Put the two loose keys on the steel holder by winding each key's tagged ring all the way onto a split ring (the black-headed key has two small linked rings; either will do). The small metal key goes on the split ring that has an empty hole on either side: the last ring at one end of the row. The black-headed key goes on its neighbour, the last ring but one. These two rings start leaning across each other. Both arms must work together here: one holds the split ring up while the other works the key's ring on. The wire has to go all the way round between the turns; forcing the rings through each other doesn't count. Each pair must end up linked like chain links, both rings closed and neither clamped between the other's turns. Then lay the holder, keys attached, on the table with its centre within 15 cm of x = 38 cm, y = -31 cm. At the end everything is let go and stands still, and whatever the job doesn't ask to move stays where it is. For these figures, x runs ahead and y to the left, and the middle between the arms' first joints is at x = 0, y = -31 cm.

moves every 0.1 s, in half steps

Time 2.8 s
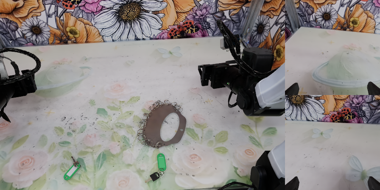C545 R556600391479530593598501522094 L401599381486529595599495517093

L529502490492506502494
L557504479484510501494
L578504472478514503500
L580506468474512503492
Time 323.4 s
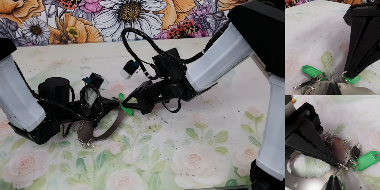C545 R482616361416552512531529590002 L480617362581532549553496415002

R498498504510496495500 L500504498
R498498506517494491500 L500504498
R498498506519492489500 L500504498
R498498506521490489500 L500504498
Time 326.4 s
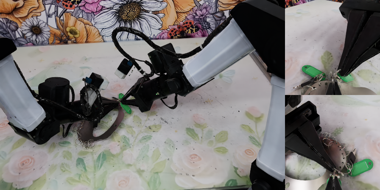C545 R481615363419556515527514595002 L480617363581533549553496415002

R498504502
R498504500
R498504500
R498504500
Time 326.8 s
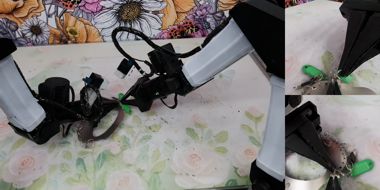C545 R481615363419556515527514595002 L480617363581533549553496415002

hold
hold
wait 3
R502500504
R502500506
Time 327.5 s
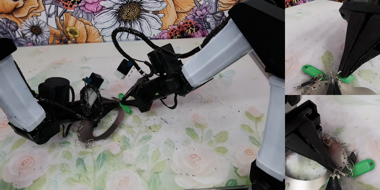C545 R481615363419556514526514595002 L480617363581533549553496415002

R502500506
R502498508
R502498508
R502496508
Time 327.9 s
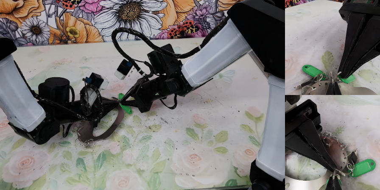C545 R481616363419556514526515595002 L480617363581533549553496415002

R502496508
R504496508
R504498508
R502498506
R502498506
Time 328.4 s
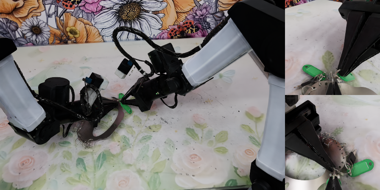C545 R481615364418556514526514595002 L479617363580533550554497416002

hold
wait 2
R498500502
R496502502
R496500502
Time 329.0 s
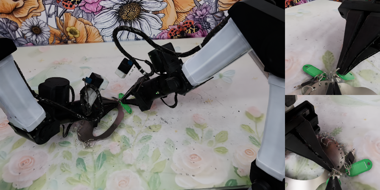C545 R481615364419556514527514595002 L479617363580533550554497416002

R496500504
R498500504
R500500504
hold
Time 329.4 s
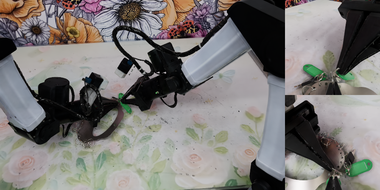C545 R481615364419556514527514595002 L479617363580533550554497416002

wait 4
R498500504
R498500506
R500500506
R502500506
R504500506 L502500496
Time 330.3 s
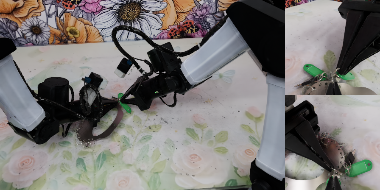C545 R481615365419556514526514595002 L479617363580533550554497416002

R506500508 L502498496
R506500508 L502498496
R506500508 L502498496
R506500508 L502498496
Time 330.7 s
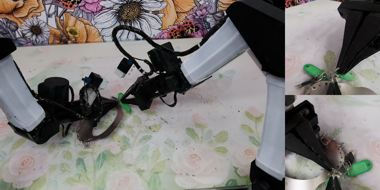C545 R481616365419556513526514596002 L479617363580533550554497416002

R504500506
R502498506
R502498506
R502498504
R502498504
R502498504
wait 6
R498500502
R496500500
R494500498
R492500498
R492500498
R492500498
R492500498
R492500498
R492500498
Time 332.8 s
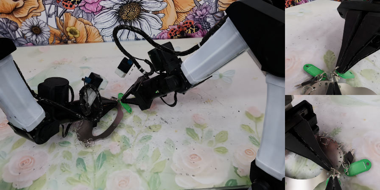C545 R481616365419556513526515595002 L479617363580533550554497416002

R494500498
R496500500
hold
L504498498
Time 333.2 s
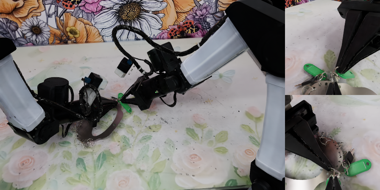C545 R481616365419557514527515595002 L479617363580533550554496416002

L504498498
L504498498
L504498496
L504498496
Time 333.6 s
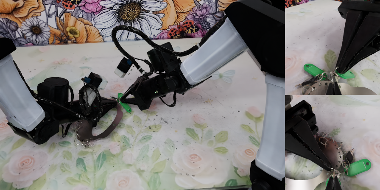C545 R481616365419556514527515595002 L478617364580533551555496416002

L504498496
R500498498 L506498496
R502498496 L506498496
R502498494 L506498496
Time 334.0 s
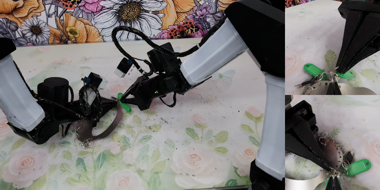C545 R480616365419556515527514595002 L478617364580533551555496416002

R500498492 L506498496
R500498492 L506498496
R500498492 L506498496
R500498492 L506498496
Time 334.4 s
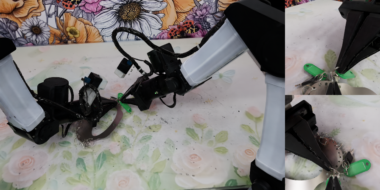C545 R480616365419556515527513595002 L478617364580533551555496416002

R502498492 L506498496
R502498492 L506498496
R502498492 L506498496
R502498492 L506498496
R502498492 L506498496
R502498494 L506498496
R502498494 L506498496
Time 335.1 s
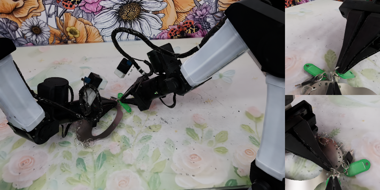C545 R480616365419556516527513595002 L478617364580533551555496416002

R502500494 L506498496
R502500494 L506498496
R502502494 L506498496
R500504494 L506498496
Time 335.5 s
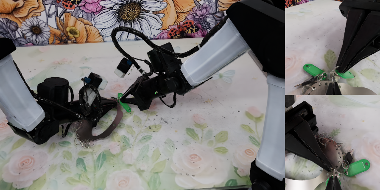C545 R481615365419556516527513595002 L478617363580533550554497416002

R500504494 L504498498
R500504496 L504498498
R500504496 L504498498
R500504496 L504498498
R500502496 L504498498
L504498498
L504498498
L504498500
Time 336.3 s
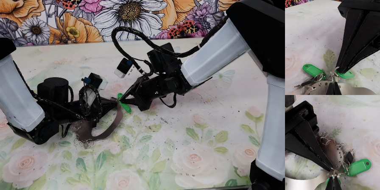C545 R481615365419556515527514595002 L479617363580533550554497416002

L504498500
L504498500
R498502498 L504498500
R498502498 L504498500
R496502498 L504498500
R496502498 L504498500
R496502498 L504498502
R498502498 L504498502
L504498502
L504498500
L504498502
L504498502
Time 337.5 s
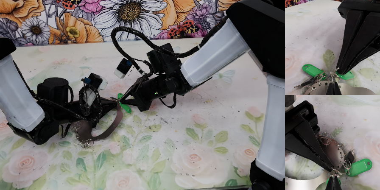C545 R480616364419556515527514595002 L479617363580533550554497416002

L504498502
L504498502
L504498502
L504498502
L504498502
L504498502
L504498502
R498500502 L504498502
R496500504 L504498502
R496500506 L504498502
R494500508 L504498502
R493500510 L504498502
R493500512 L504496502
R493500512 L504498502
R493500510 L504498502
R493500510 L504498502
R493500512 L504496502
R493500510 L504498502
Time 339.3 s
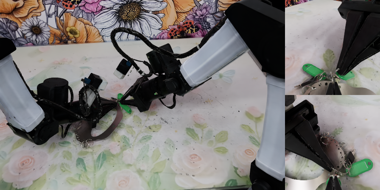C545 R480616364419557514527514595002 L478617363580533550554497416002

R493498510 L504496502
R496496508 L506494502
R498496508 L508494500
R498496508 L508494500
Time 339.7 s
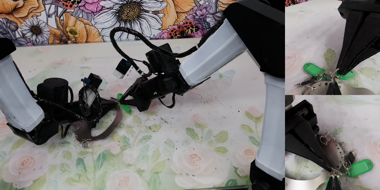C545 R480616364419557514527515595002 L478618363580534550555496416002

R498496508 L508494500
R498496506 L508494500
R498496506 L508494500
R498496506 L508494500
R498496506 L508494500
R498496506 L508494500
R498496506 L508494500
R498496506 L508494500
R498496508 L508494500
R500496508 L508494500
R501496510 L508494500
R501496510 L508494498
R503496512 L508494498
R503496512 L510494499
R503498512 L510494499
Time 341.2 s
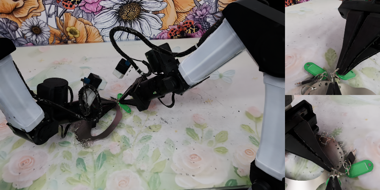C545 R480616365419557514527515595002 L478618363579534551555496417002

R503498512 L510494499
R503496510 L510494499
R503496510 L510494499
R503496510 L510494499
R503496510 L510494497
